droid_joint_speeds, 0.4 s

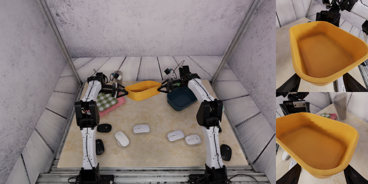R joints 8 141 134 -54 -64 -31, 525 -83 181, 10 91 -40, 87 -28 -42, 72. L joints 2 139 128 -71 75 53, 490 153 187, 6 -97 -25, -87 -17 46, 73. Camera -131 65 885, 66 1 -75, 0 -100 -1

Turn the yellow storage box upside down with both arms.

[-0.04, -0.04, -0.09, 0.08, -0.18, 0.67, 0.16, -0.02, -0.05, 0.01, 0.06, 0.04, -0.84, 0.17]
